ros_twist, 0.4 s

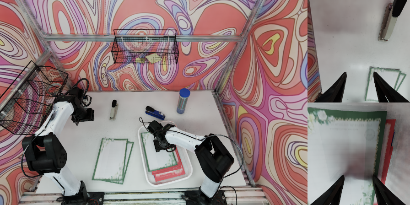R 263 -112 35, 19 -6 -98, 23 -97 11, 65. L 386 338 143, 24 3 -97, 9 -100 -1, 60. Camera -99 -41 883, 64 -1 -77, -1 -100 0

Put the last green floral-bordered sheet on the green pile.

right_twist: {linear: {x: 0.002, y: -0.005, z: 0.001}, angular: {x: 0.05, y: 0.00, z: 0.01}}
right_gripper: {position: 0.089}
left_twist: {linear: {x: 0.000, y: 0.000, z: 0.000}, angular: {x: 0.00, y: 0.00, z: 0.00}}
left_gripper: {position: 0.060}
